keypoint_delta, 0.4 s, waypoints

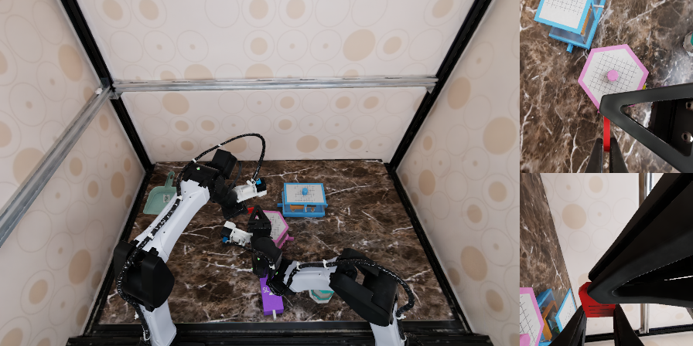R -15 706 476, -9 -3 99, 10 -99 -2, 25. L -55 693 472, 43 88 18, 30 5 -95, 4. Camera 907, -1 74 67, 100 1 0

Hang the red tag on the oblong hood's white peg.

R500500500501494500499506500 L500500500507502478493500522
